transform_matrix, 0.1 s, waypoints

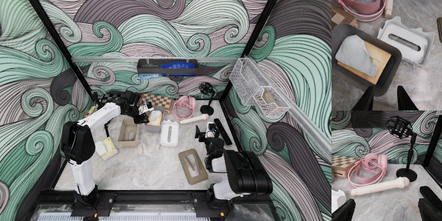R 366 -308 141, 100 2 -9, 3 -100 1, 93. L 422 59 147, 16 -59 -79, -95 -32 5, 34. Camera -58 -63 799, 65 0 -76, 0 -100 0
right matrix: 0.085 0.025 0.996 0.366 0.009 -1.000 0.025 -0.308 0.996 0.007 -0.086 0.141; gripper: 0.093
left matrix: 0.277 -0.947 0.161 0.422 -0.740 -0.317 -0.593 0.059 0.613 0.045 -0.789 0.147; gripper: 0.034

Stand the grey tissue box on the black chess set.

right matrix: 0.085 0.025 0.996 0.366 0.009 -1.000 0.025 -0.308 0.996 0.007 -0.085 0.142
left matrix: -0.112 -0.987 -0.115 0.415 -0.706 0.161 -0.690 0.053 0.699 0.004 -0.715 0.141; gripper: 0.032
